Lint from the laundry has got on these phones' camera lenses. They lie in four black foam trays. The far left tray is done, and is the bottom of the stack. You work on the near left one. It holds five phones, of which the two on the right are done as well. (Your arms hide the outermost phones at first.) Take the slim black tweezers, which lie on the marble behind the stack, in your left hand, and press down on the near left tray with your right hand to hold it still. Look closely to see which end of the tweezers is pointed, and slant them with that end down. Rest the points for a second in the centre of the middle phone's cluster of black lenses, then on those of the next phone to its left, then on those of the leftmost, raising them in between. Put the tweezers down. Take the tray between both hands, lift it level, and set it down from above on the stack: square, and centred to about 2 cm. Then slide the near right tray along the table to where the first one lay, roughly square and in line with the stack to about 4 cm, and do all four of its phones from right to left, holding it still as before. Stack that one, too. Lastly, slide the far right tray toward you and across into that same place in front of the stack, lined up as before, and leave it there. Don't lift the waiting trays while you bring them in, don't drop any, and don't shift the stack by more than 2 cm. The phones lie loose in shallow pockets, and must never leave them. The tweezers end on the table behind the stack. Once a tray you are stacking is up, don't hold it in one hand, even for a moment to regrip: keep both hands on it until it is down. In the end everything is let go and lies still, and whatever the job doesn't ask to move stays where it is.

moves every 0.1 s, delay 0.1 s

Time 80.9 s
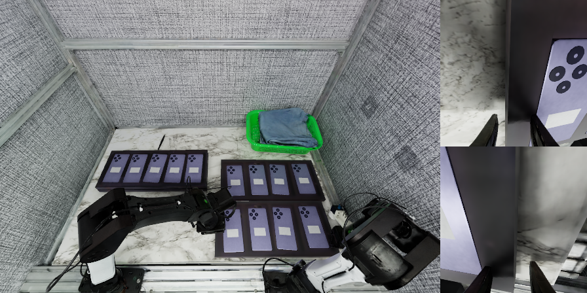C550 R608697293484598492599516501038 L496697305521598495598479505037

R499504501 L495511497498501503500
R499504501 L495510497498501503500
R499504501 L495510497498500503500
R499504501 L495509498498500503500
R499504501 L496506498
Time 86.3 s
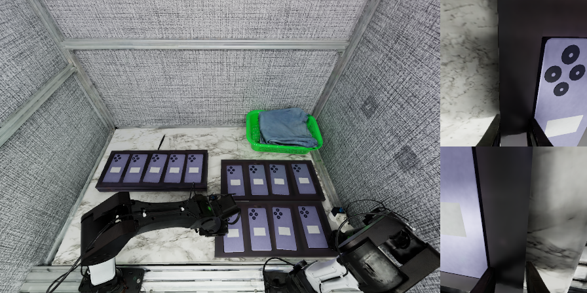C550 R605698293482598507598518500031 L498698305518598505598482504029

R500499501 L498499501
R500499501 L498499501
L498499501
L499499501
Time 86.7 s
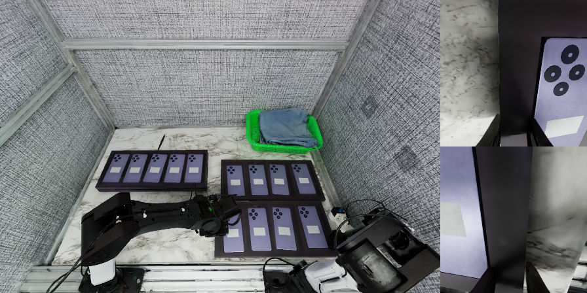C550 R605698293483598507599517500031 L498698305516598506598483504029

L499499501
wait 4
R500498498497499500490 L505496501498500498490
R499497496494497500490 L511493501496501495490
R500495495493497500490 L511492501494501495490
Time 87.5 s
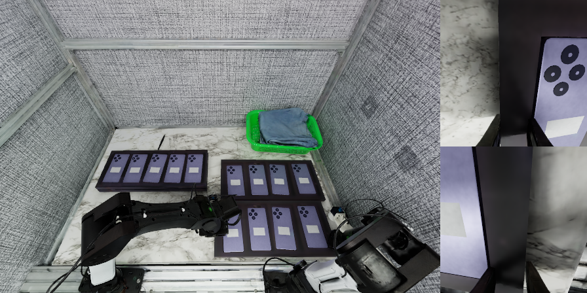C550 R605698293484598507599516500031 L497698305515599507599484505029

R500494495492497500490 L512492499493502494490
R492496494493497502490 L506494498494501495490
R485497492494497503490 L501496497495501496490
R474498490494497505490 L491497496496501498490
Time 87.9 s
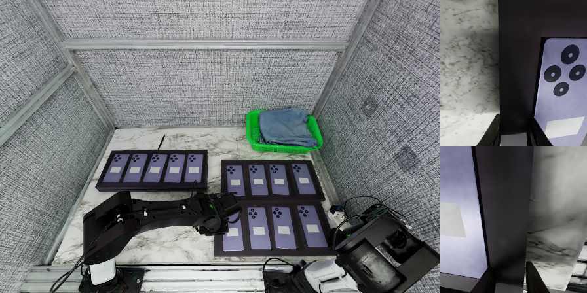C550 R605697294484599503599516500031 L497697306514599504599485505029

R463498488495497506490 L481497495496501499490
R453498487495497506490 L470498494496501500490
R447498487496497506490 L465497493496501500490
R445498487496497506490 L462497494497501498490
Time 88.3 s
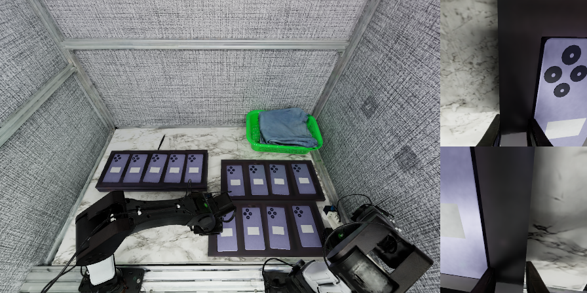C550 R597697293486599502599514500030 L490697305511599503599489504029

R445497488496498506490 L461498494497501497490
R446497489496498506490 L461498495498500496490
R447497490497498506490 L461498497499501495490
R449497491498499506490 L462498499499501495490
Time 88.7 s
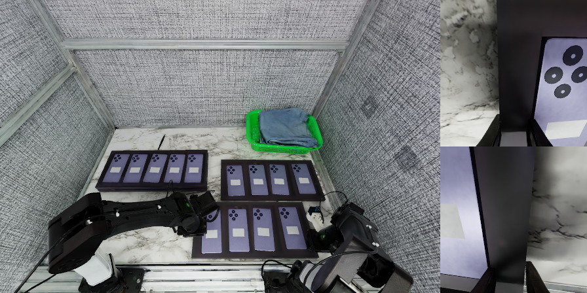C550 R583697292487599500599513500030 L475697304509600501599491505029

R450497492498499505490 L462498500500501495490
R451497494499499505490 L462498502500501495490
R452497497499499504490 L461498502501501495490
R452497498500499504490 L461498503501501495490
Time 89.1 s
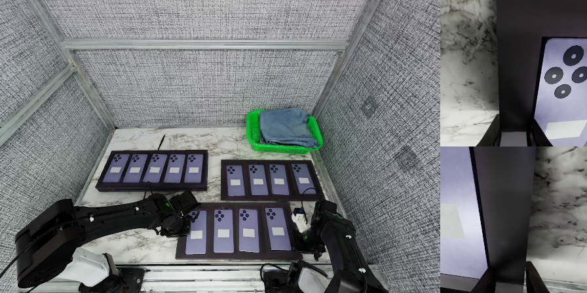C550 R568697291487599500599513500030 L461697303509600501599491504029

R453497500500499504490 L461498503501501495490
R453497501501499504490 L461498504501501496490
R453497503501499504490 L460498504501501496490
R452497504502499504490 L460498505502501496490
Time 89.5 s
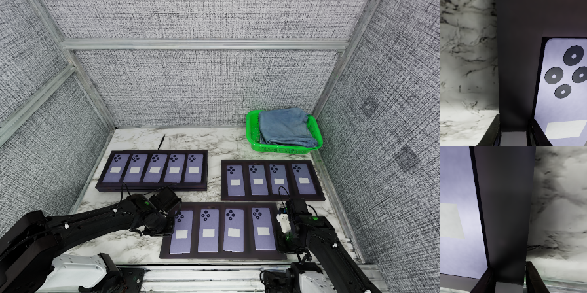C550 R554696290487599501599513499030 L446697303509600501599491504029

R451497506503499504490 L459499506503501496490
R465497507502499503490 L474499505503501496490
R466496508502499503490 L475499507504501496490
R462495509502498503490 L472498509504501496490
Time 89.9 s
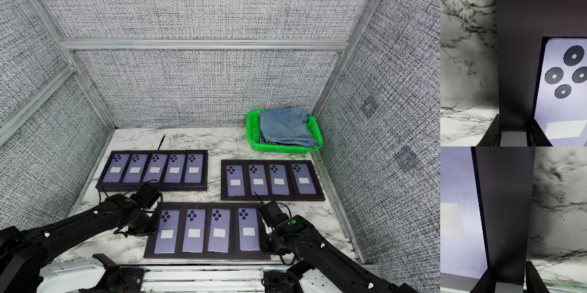C550 R541697290486599502599514499030 L433697304509600500600491503029

R467494508502499502490 L476499507504501496490
R464494508503499503490 L473498507505501496490
R461494508503499503490 L470499508505501496490
R467494509503499503490 L476499508505501496490
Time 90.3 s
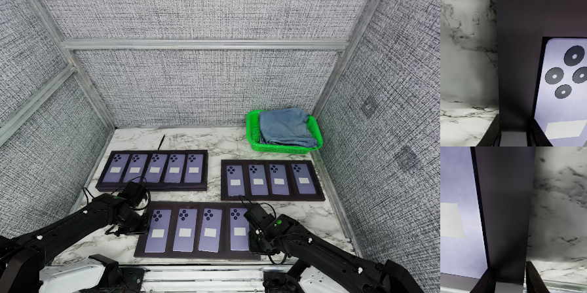C550 R531697290485599502599515498030 L424697304509600499600491503029

R465494510503499502490 L473499510506501497490
R462495509503499502490 L470499512507501497490
R466495509503499502490 L474499512507501497490
R464495511503499502490 L472499514508501498490
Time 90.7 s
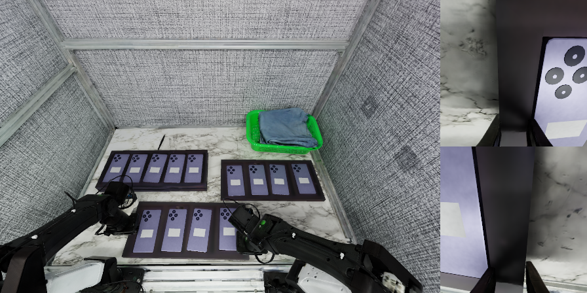C550 R520697290485599502599515499030 L413697304509600498600491503029

R462495511503499502490 L468499516509501498490
R466495512503499502490 L473498517509501498490
R463495513503499502490 L469498519509502499490
R460495514503500503490 L465497522509502500490
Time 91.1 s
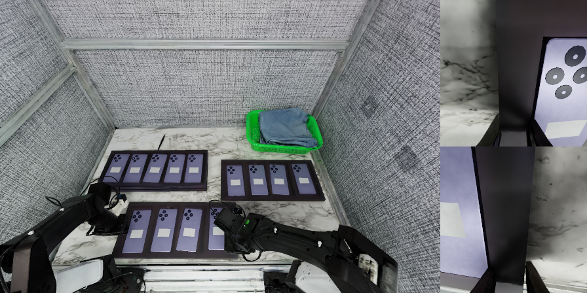C550 R511697290485599501599515499030 L404697303510600498599490504029

R465495514503499503490 L470497522509502500490
R462495516504499503490 L466497523510501501490
R460495517504499503490 L462497523510501501490
R464495517504499503490 L467497523510501501490
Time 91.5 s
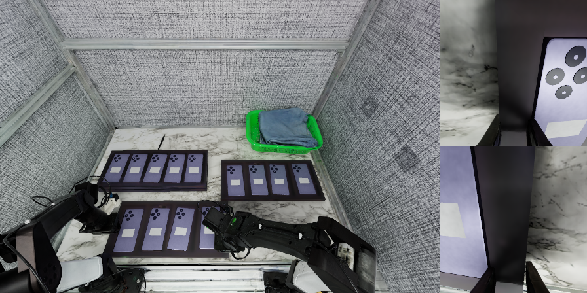C550 R502697291485599501599515499030 L395698304510599497599490504029

R461495519504499503490 L464497525511501502490
R459495520504499503490 L461497526511501502490
R464494519504499503490 L466497525511501502490
R462495519504499503490 L464497526511501502490
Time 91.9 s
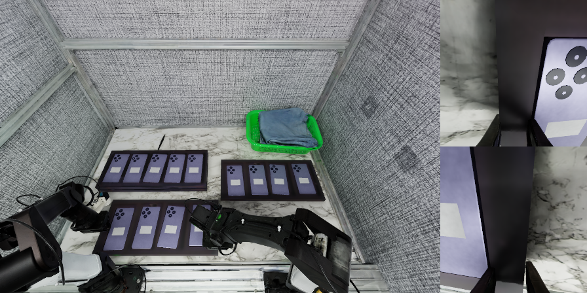C550 R492697294485599500599515500030 L385698306510599497599490505029

R461494519504499503490 L463496525511501502490
R466494518504499503490 L467496524511500503490
R468495518504499503490 L469496523511500503490
R471494517504499503490 L471496522511500503490
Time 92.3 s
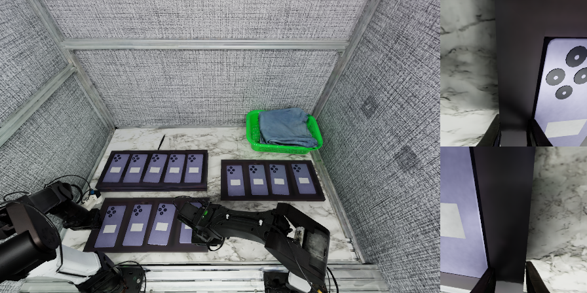C550 R484697296485599500599515501030 L376698308511599497599490505029

R470494517504499503490 L471496523511500503490
R472494517504499503490 L473496523511501503490
R479494514504499504490 L481496519511501503490
R483494512505500504490 L487497516510501503490
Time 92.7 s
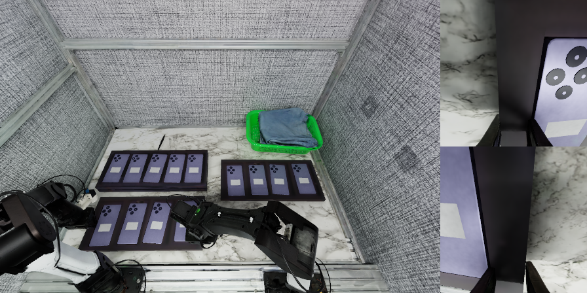C550 R478697297485599500599515501030 L371698309511599497599489505029

R485494511505500505490 L490498514511500503490
R485495512506501505490 L492499513511500502490
R487497512506501505490 L494500511511500502490
R489499512507502504490 L496501510511500501490
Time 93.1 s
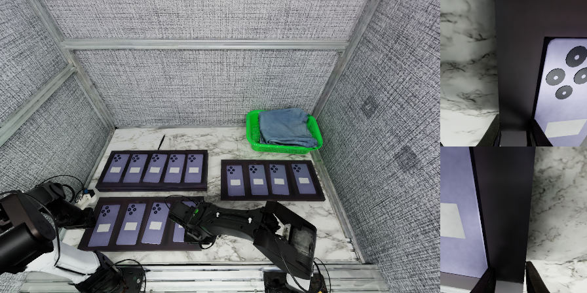C550 R478697297485599500599515501030 L370698308511599497599489505029

R492501512507502503490 L497502510511500501490
R494502512506502502490 L498503510510500501490
R496502512506502502490 L499503509510500500490
R499503512505502501490 L500503509510500500490
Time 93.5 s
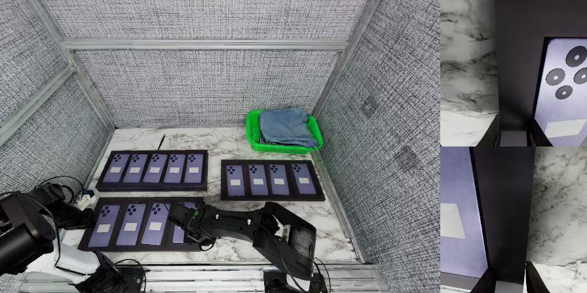C550 R477698296485599502599515501030 L370698308511599498599489505029

R501504512505502499490 L501504509509500499490
R501504512505502499490 L500504509509500500490
R501503512505502499490 L500504509509500500490
R501503512505502500490 L500504509509500500490
R501504512505502499490 L500504509509500500490
R501503512505502499490 L500504509509500500490
R501503512505502499490 L500504509509500500490
R501503511505501499490 L500504508509500500490
R500503509505501500490 L500504509509500500490
R499500503502498504505 L499500511510500496506
R498498497501496508500 L499497513511501493500
R497497496500495509500 L499496514511501492500
